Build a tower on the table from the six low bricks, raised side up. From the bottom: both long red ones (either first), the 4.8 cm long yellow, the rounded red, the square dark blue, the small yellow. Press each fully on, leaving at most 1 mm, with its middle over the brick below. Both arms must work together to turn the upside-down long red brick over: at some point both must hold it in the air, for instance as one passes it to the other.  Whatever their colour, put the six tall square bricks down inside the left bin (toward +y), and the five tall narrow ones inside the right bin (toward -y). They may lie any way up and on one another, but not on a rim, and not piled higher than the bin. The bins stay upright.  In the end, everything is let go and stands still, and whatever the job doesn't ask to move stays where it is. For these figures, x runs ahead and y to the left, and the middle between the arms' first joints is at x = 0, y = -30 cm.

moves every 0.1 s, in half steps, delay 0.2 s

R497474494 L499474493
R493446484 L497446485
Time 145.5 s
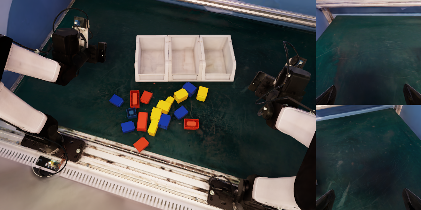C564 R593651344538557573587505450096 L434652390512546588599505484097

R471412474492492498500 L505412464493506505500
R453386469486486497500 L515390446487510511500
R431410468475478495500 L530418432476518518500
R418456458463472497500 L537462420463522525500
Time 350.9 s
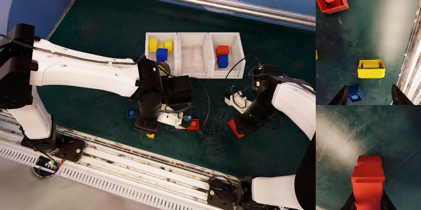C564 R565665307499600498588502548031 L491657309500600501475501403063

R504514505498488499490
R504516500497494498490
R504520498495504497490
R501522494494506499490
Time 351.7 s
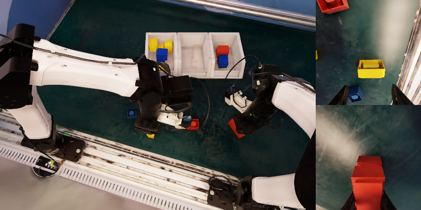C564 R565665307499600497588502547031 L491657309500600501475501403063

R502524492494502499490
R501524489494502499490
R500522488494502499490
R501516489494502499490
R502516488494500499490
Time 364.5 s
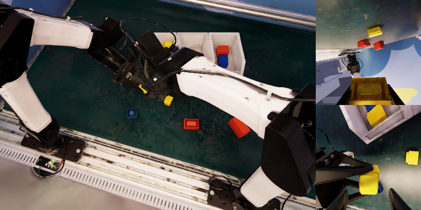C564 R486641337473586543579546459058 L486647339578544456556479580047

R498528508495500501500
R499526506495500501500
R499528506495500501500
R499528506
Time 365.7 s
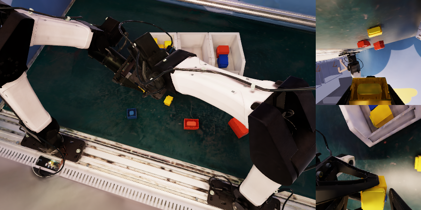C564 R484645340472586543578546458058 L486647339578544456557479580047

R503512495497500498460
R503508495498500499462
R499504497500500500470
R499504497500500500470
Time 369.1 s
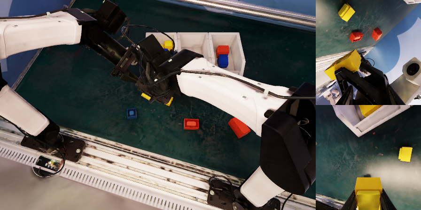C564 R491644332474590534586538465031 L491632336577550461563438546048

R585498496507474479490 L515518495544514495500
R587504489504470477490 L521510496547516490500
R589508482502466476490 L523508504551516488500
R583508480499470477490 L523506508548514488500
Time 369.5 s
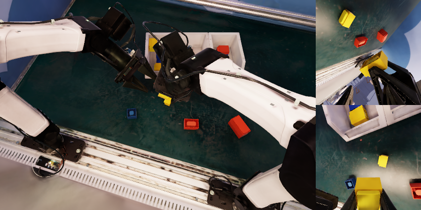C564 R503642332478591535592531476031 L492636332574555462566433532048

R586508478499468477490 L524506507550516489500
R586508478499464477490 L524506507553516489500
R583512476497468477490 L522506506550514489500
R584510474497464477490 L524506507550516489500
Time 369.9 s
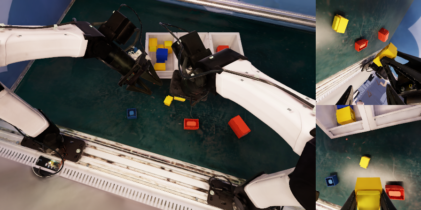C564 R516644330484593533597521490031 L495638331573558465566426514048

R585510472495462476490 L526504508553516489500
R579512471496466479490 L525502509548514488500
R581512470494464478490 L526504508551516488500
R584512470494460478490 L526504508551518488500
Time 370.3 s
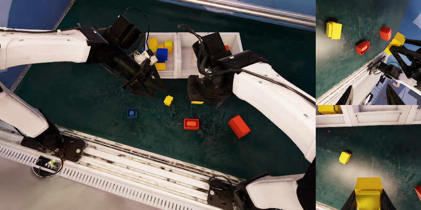C564 R529645328489595530599510504031 L497640328572562467564423496048

R576512472493464480490 L525502509548516488500
R579512471493462480490 L527502509550516489500
R581512468491460479490 L527506509553518489500
R575512469492464482490 L526506508548516488500
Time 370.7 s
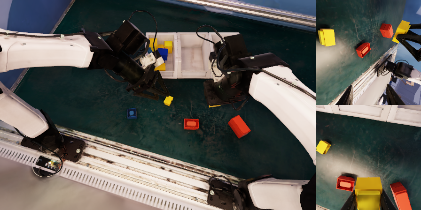C564 R541646326494596527598501520031 L500642326571564470560423478048

R578512468490462481490 L527508509550518489500
R581514468489460480490 L530510508554520490500
R565512470491468483490 L528506511547516490500
R549520466486474488490 L531510511549518491500
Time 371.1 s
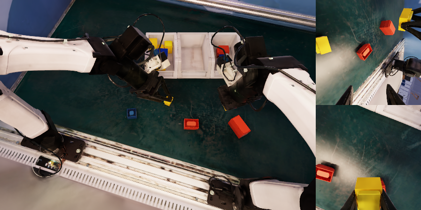C564 R553647324498597524593493535031 L502643323569567473555427459048

R537528463484478491490 L533516512553520491500
R528542459478486494490 L535518506558524492500
R522552453474494497490 L539516504561526491500
R513556452473498499490 L540514507562528489500
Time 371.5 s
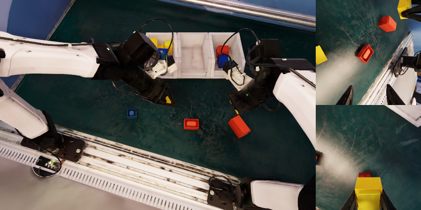C564 R559649321500598520589491545031 L505646321567570477547435440048

R511552453473500499490 L542512510563528490500
R511536465480502498490 L544510511563530490500
R510524474487502499490 L547506511564530488500
R508516477489502499490 L550500513562530487500
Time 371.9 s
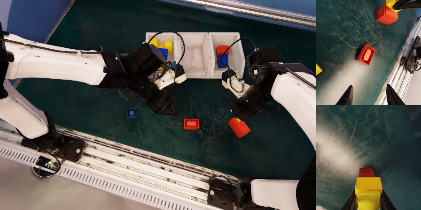C564 R560655317500599510588495548031 L508650317564575481535450421048

R508514477491502500490 L555494513563530486500
R508514477491502500490 L558490515563532486500
R508514477491502500490 L561486514563532486500
R505510482492502498490 L560484516559530485500
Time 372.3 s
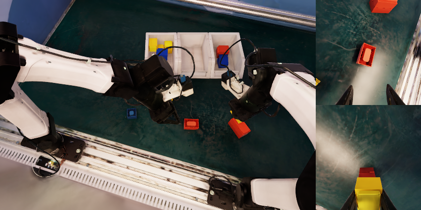C564 R560656316500600509588495547031 L511655314560579486519469407048

R502506488494502499490 L557482517555526485500
R502504492 L551480520546518485500
R501502494 L544482523536512486500
R500502496 L539484525527506485500
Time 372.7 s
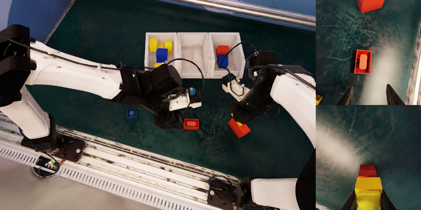C564 R561657315501600507588496547031 L515657312559581491503487401048

L537488524522502485500
L536490521521502484500
L536490518520500486500
L531488518517500487500
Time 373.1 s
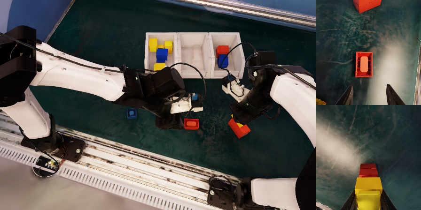C564 R561657314501600506588496547031 L516658312559581493499493400048

L527488518516498488500
L527484518514498487500
L526486519514498487500
L525486517513498489500
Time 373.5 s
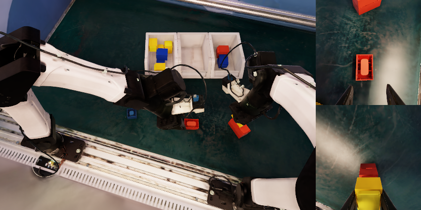C564 R561657314501600506588497547031 L516659312559580494498494400048

L525486517513498489500
L522488515512498491500
L517486510509498492500
L512488507506498494500
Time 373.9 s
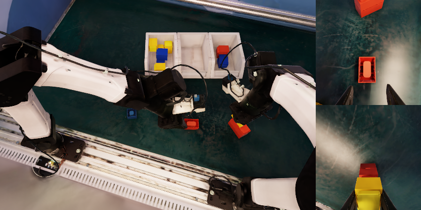C564 R561657314501600506588497547031 L518659313561579497498498400048

L507492504
L503494502
L503496499
hold
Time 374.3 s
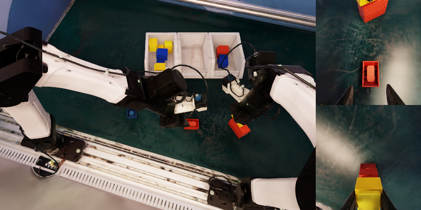C564 R561657314501600506588497547031 L519658314563578500499501400048

hold
L503496499
hold
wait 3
L497502498
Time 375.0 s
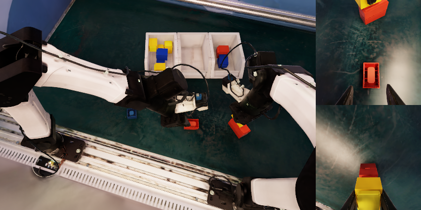C564 R561657314501600506588497547031 L520657315563577500499501400048

R503502499 L497502498
R506504497
R507506495497500501490
R506508497
R503506499497498501490
R500506500
R500506500497496501490
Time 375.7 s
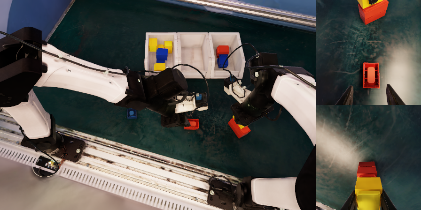C564 R562658313501600504589498545031 L520657315563577500499501400048

R500506500
R498508499497498501490
R498508499496498500490
R499508502
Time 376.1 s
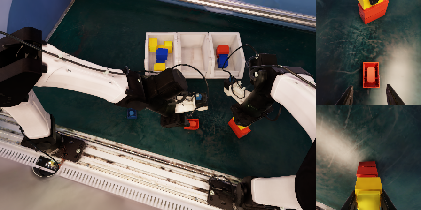C564 R562659313501600502589499545031 L520657315563578500499501400048

R498510503496498500490
R499510502496504500490
R499512502496510500490
R499512502496496500490
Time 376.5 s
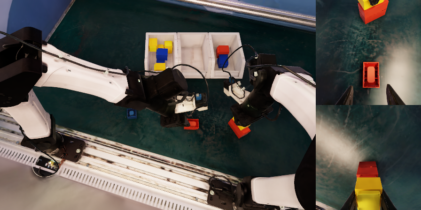C564 R562660313501600501589499545031 L520657315563578500499501400048

R497514501495482501490
R498516496495488501490
R498520492493498501490
R497524489492500502490
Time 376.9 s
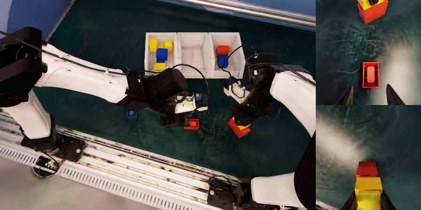C564 R563660313501600500589500546031 L520657314563578500498501400048

R496526486490498501490
R496526486490498501490
R496526486490498501490
R496526486490498501490
R496526486490498501490
R496526486490498501490
R496526486490498501490
R496526486490498501490
R496526486490498501490
R496526486490498501490
R496526486490498501490
R496526486490498501490
R496526486490498501490
R496526486490498501490
R496506495500498500490
R496486507512496500490
R489476515514494499490
R485468522519494499490
R485468526517494498490
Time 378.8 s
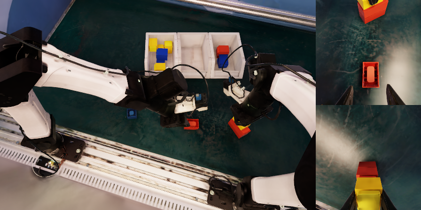C564 R563659313501600501589499546031 L519657314563578500498501400048

R485472526516492500490
R493478521512496500490
R502482517510500499490
R504486514509500500490
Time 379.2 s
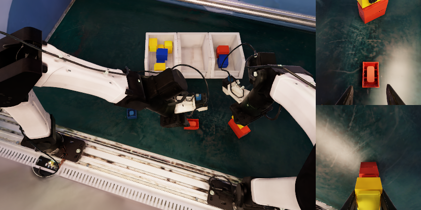C564 R561658313501600504588497547031 L519657314563578500498501400048

R506488510507502499490
R503490506507502499490
R504492505507502499490
R502498504503502499490
R503504502500500500490
R501508503497500501490
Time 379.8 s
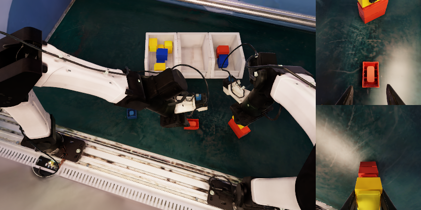C564 R562658313501600504589498546031 L519657314563578500498501400048

R502512501
R499514502495500501490
R500512504496500500490
R499510506497504501490
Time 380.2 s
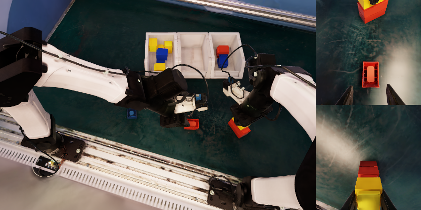C564 R562660312501600501589499546031 L519657314563578500498501400048

R499510506497510501490
R500512504497498501490
R498514503497484501490
R498516499496490500490
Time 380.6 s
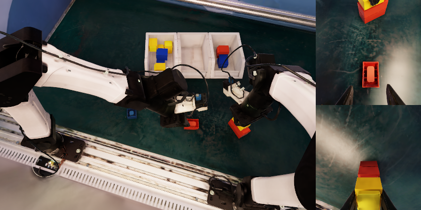C564 R562660312500600499590500544031 L519657314563578500498501400048

R498520496495500501490
R498524492493502501490
R497526489490500501490
R499526490492500502490
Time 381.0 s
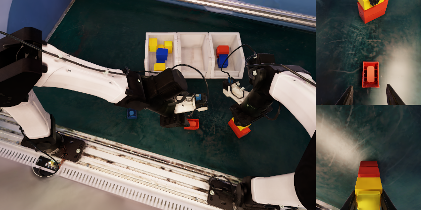C564 R562660312500600499589500546031 L519657314563578500498501400048

R499526490492500502490
R497526489493500501490
R497526489493500501490
R499526490493500501490
R499526490493500501490
R499526490493500501490
R497526489493500501490
R497526489493500501490
R499526490493500501490
R499526490493500501490
R497526489493500501490
R497526489493500501490
R497506501503498499490
R497486510513498498490
R494476519517494498490
R490468529520492497490
R489468531517492498490
R488470533517492498490
R494476527514494499490
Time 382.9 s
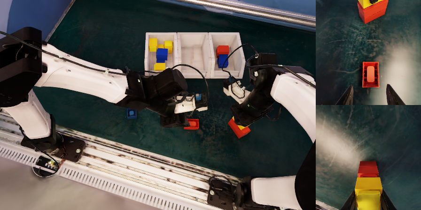C564 R562658313501600503588498547031 L519657314563578500498501400048

R502480522512498500490
R504484516510500499490
R504486514509500500490
R504488509507500499490
R505490507507500499490
R503496506504500500490
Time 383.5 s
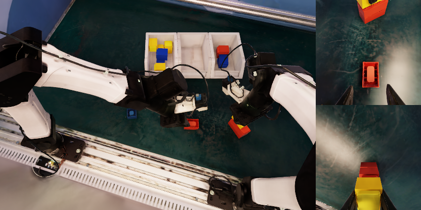C564 R562658313501600503588498547031 L519657314563578500498501400048

R501502505500498500490
R501508503
R499512502496498500490
R501514503496498500490
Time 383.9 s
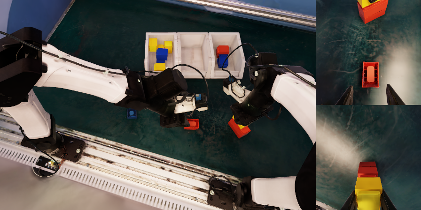C564 R562659313501600503589498546031 L519657314563578500498501400048

R500514504495498501490
R501510505497504501490
R500510504497510501490
R500510504497498501490
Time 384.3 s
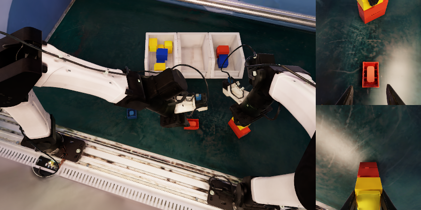C564 R562660313501600500589499546031 L519657314563578500498501400048

R499512502497484501490
R498514499495490501490
R499516495495502501490
R498516492495502501490
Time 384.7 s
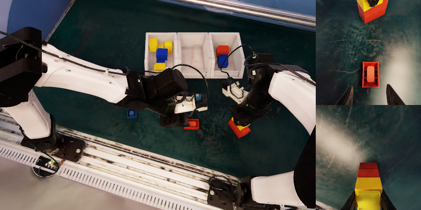C564 R562661313501600499588500547031 L519657314563578500498501400048

R497518489493500501490
R497518489493500501490
R499518490493500501490
R499518490493500501490
R497518489493500501490
R497518489493500501490
R499518490493500501490
R497518489493500501490
R499518490493500501490
R499518490493500501490
R497518489493500501490
R499518490493500501490
R499518490493500501490
R497518489493500501490
R500508496497500501490 L505516499499502497500
R501498503502500501490 L511532497499504495500
L511550497498504496500
L511566497
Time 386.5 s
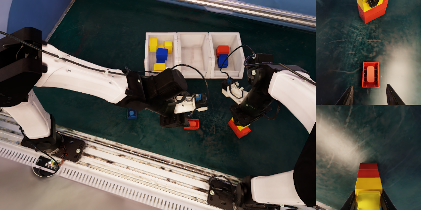C564 R562661313500600499588500547031 L520658314564577499498501400048

L505568499
L501560498499502502500
L504538500
L507522499
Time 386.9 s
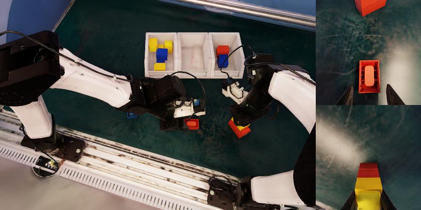C564 R562661313500600499588500547031 L519666314563578498497500400048

L506518501
L503518499
L501520498
L501522498
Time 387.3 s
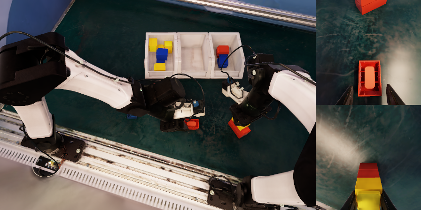C564 R562661313500600499588501547031 L520666314565576498497500400048

L498520499498500503460
L498514499499500502460
L498504499499500502470
L496506500501500503470
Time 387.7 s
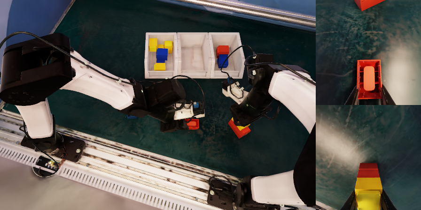C564 R562661313500600499588501547031 L520669314564577498497500400031

L496492500498500503470
L494478499
L490470501487492502490
L484460504477486501490
L480452507465478501490
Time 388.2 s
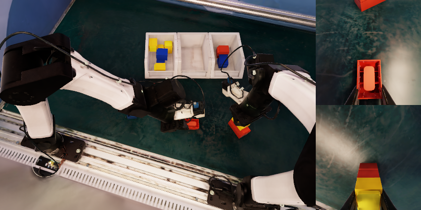C564 R562661313500600499588501547031 L520669313563577497497499400031

L479446513457472499490
L475448511453470498490
L473452507450470499490
L470456504449470501490
